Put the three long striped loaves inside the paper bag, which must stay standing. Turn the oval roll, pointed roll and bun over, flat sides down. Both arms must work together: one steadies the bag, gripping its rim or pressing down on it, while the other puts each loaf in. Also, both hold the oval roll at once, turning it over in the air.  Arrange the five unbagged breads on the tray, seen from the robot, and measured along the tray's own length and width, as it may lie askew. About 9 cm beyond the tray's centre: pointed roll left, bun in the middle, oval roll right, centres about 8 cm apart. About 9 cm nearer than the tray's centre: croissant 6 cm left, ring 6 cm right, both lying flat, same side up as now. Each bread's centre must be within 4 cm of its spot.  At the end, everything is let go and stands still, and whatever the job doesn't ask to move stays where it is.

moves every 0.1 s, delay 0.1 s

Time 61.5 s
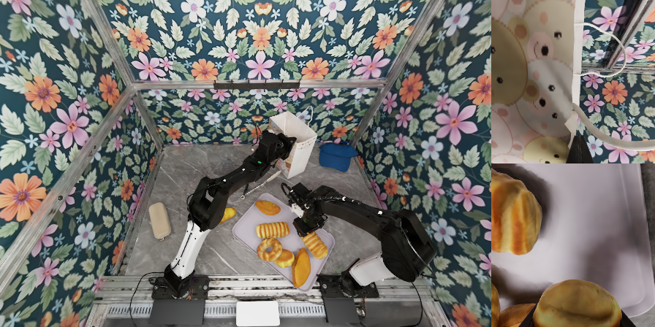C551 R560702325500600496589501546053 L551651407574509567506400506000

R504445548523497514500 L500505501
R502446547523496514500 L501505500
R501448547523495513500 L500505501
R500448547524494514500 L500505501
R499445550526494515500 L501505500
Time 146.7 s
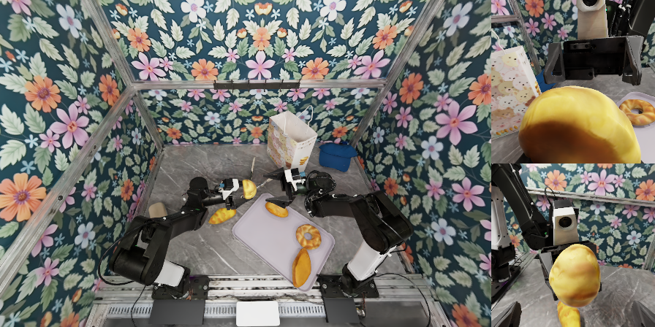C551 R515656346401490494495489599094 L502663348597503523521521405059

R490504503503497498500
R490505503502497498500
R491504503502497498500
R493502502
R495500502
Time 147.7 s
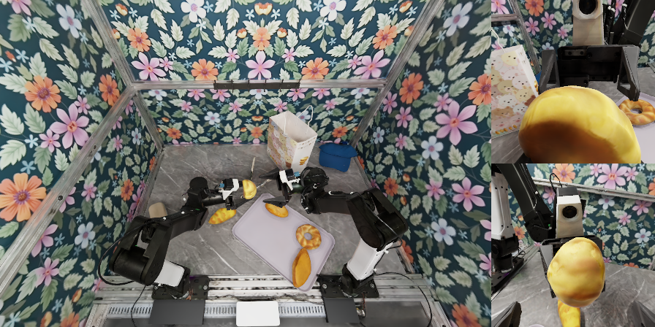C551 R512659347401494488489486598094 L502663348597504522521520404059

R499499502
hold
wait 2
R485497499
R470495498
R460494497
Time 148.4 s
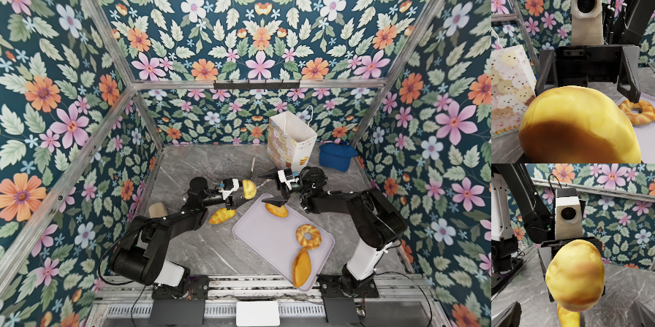C551 R508658346401493487488486598094 L502663348597504522521520404059

R465497500
R474500503499504500500
R486502505499504499495
R494501505500503500495
R499500505501502500494
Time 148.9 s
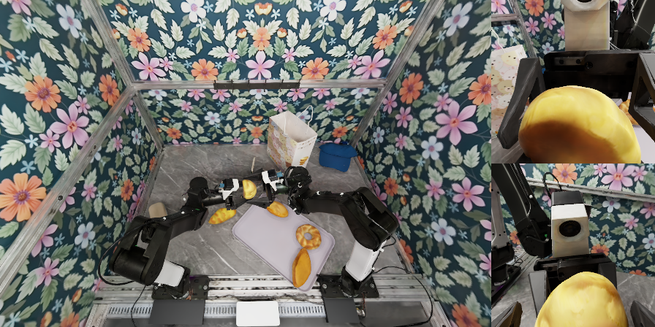C551 R497657345401494488489487599090 L502663348597504522521520404059

R501499504501502500494
R501499502501501500494
R501498502501501501494
R501497501501500501494
R501497501501500501494
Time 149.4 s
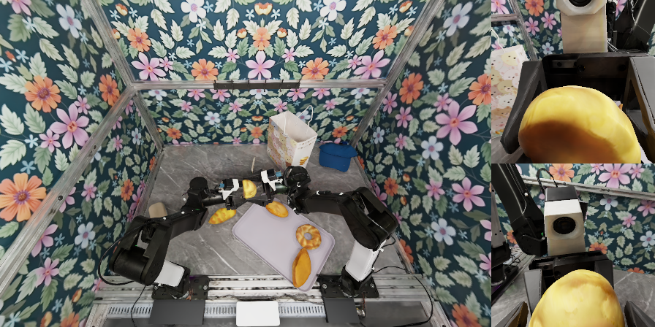C551 R497658346401494489490488599080 L502663348597504522521520404059

R501497500502500501494
R501498500501500501494
R501498500501500501494
R501498500501500501494
R501499500501500500494
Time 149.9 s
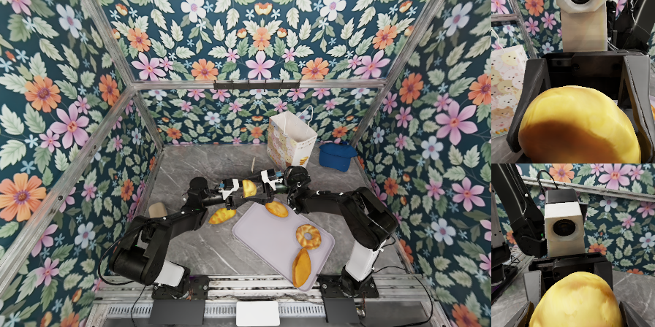C551 R497657346401493489490486599069 L502663348597504523521520404059

R501500500500500500494
R500500499500500500494
R500500499500500500494
R500500499500500500494
R501500500500500500494
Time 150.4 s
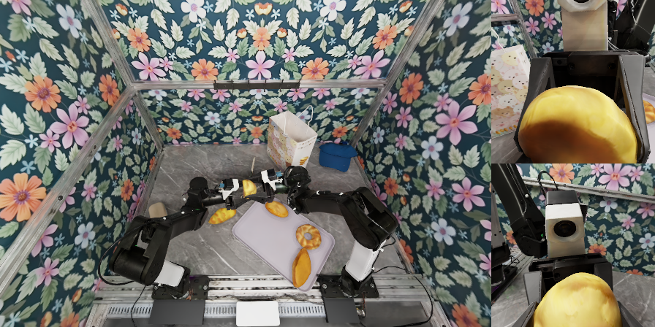C551 R497657346401493489490486599060 L502663348597504523522520404059

R501500500500500500494
R500500500500500500495
R500500499500500500495
R500500499500500500507 L500500500500500500531
L500500500500500500531
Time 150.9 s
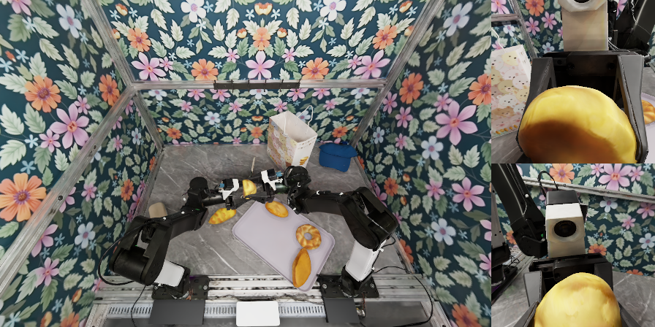C551 R497657346401493489490486599060 L502663348597504523522520404071

L500500500500500500517
hold
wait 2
L486499496
L471499493
L459497490
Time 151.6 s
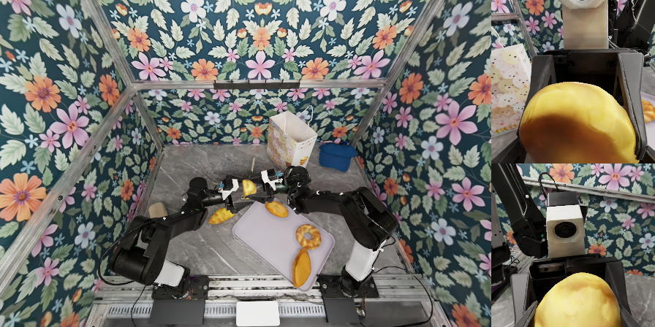C551 R497657346401493489490486599060 L499664348597504524523519405089

L469493489
R510505500501500496500 L472493494502500500505
R519509500502499493500 L470496500501497500505
R526512499502498490500 L462498506500493500500
R520508497501498492500 L473497504500495500500
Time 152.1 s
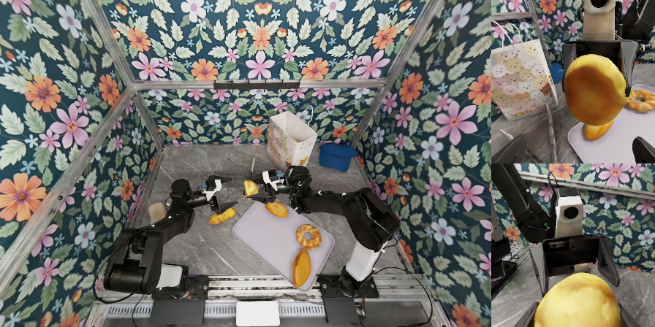C551 R501658347400498490491484598060 L483663350595503532531520407093

R512515492501496486500 L488497498
R507524489501495480500 L499497494
R506529488502495474500 L501497494
R507528488503495472500 L501497495
R509532486502495470500 L501498495
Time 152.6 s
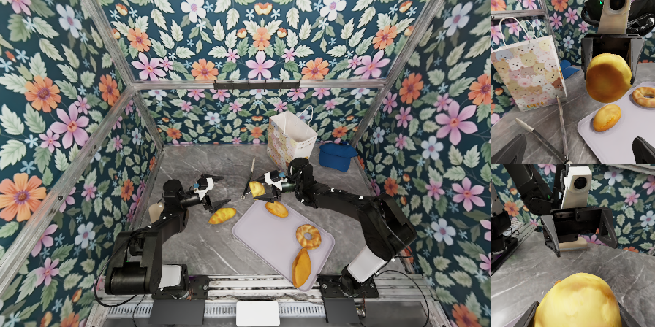C551 R505663348402519491487480597060 L480663350594504534533520408093

R510538482501495469500 L501498496
R511539480500495469500 L501499497
R511539480500495469500
R512538482500495469500
R512538483500496468500
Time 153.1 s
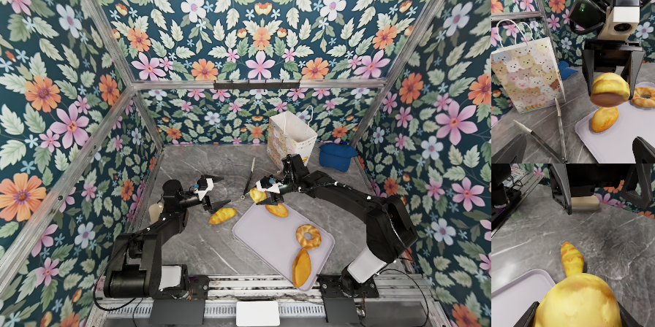C551 R507673345415552492478479595060 L480662349594503533532520407093

R512539484500496468500
R513537484500497469500
R513535486501497469500
R514534487501497469500
R514532488501497469500
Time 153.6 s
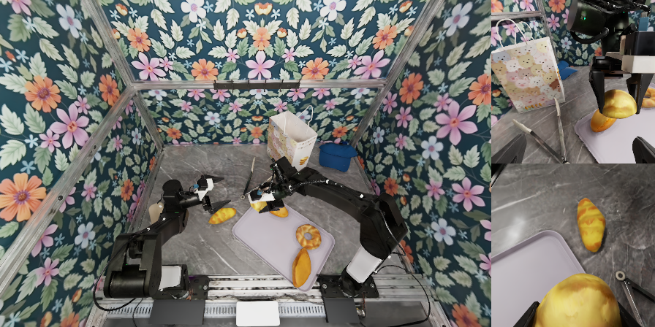C551 R510685342439579494468483593060 L480662349594503533532520407093

R515532487501498469500
R516531487501498469500
R517531487501498469500
R517530488501499469500
R518531488501499469500
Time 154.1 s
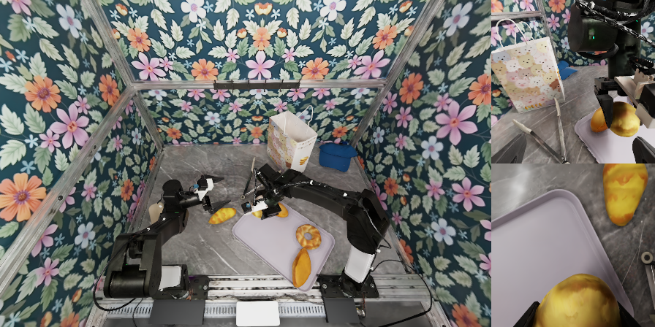C551 R512696340470595499459489591060 L480662349594503533532520407093

R517533488500500473500
R516532489499501478500
R515529491499501483500
R513525492498502486500
R510521490497501489500
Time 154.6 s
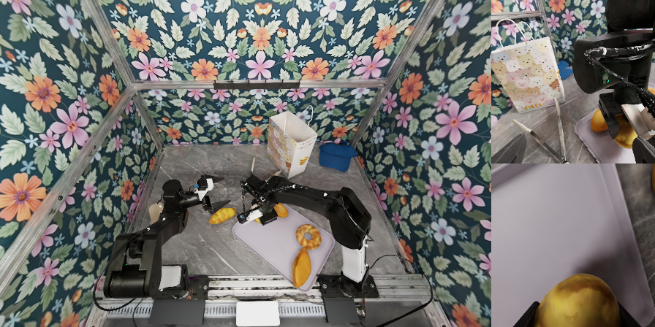C551 R515706339492600504457494590060 L480662349594503533532520407093

R509521489496501491500
R508519489496501493500
R508518488495501494500
R507519488495500495500
R507519487494500495500
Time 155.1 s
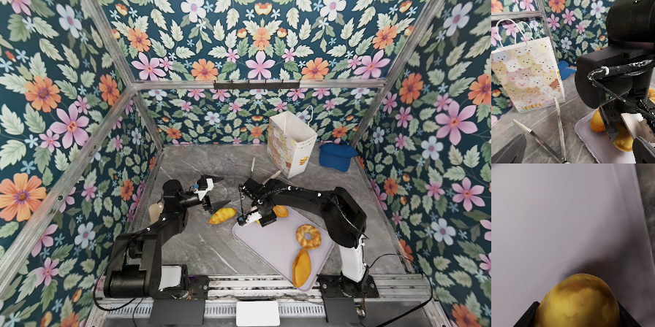C551 R516710340496600505457493590060 L480662349594503533532520407093

R507519487494500495500
R507517487494500495500
R507514487494500495500
R507511487494500495500
R507510487494500495500
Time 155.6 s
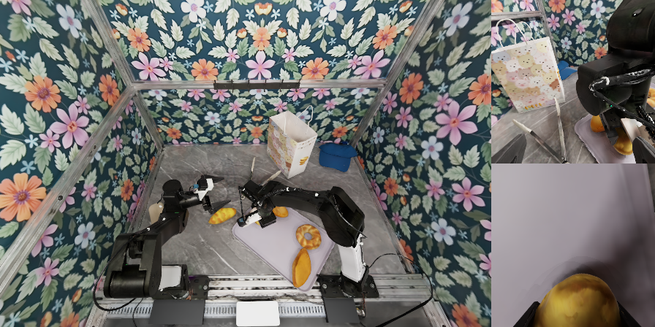C551 R515713340496600505457493590060 L480662349594503533532520407093

R507510486494500495500
R508510486494500495500
R508508487494500495500
R507505490495500496500
R504502493497500498500
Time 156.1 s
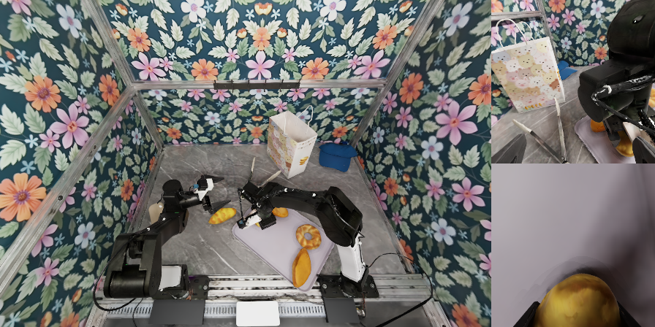C551 R517715338499600502457498590060 L480662349594503533532520407093

R502500496
R500499497
hold
hold
R499498501
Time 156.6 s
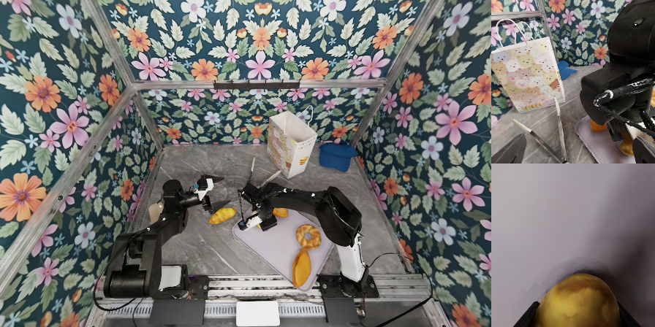C551 R517715336500600500457500590060 L480662349594503533532520407093

R499498501
R499498501
R499498501
R499498501
hold
R499498501
R499499501500500501517
R499499501500500500517
R500477500500500501510
R501455499
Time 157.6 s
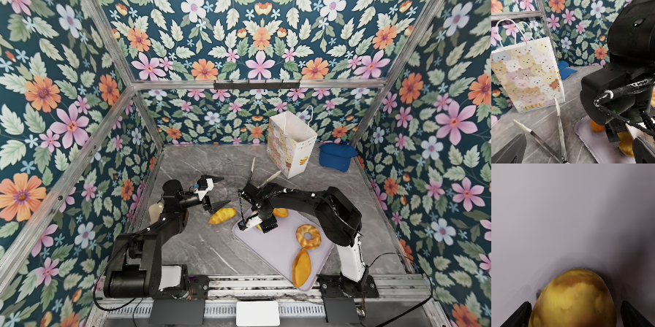C551 R518715336501600500457501590075 L480662349594503533532520407093

R508450489503494501500
R514452480506489502500
R519468475505487500500
R526485471505484497507
R528494473506483497507
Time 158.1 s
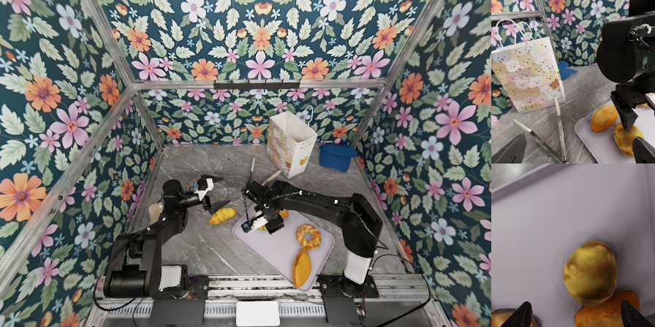C551 R522700328497600503448496585078 L480662349594503533532520407093

R527497476506484498500
R524492479508484500500
R522491480509483502500
R523493479509483501500
R524494477509483501507
